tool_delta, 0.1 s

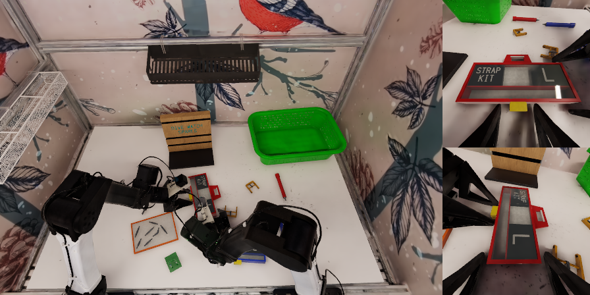R -63 856 388, -15 56 81, 96 -10 25, 89. L -135 856 461, 81 55 21, 25 0 -97, 49. Camera 876, -1 77 63, 100 1 0

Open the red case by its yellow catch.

R497500502500499500500 L500500500500500500498
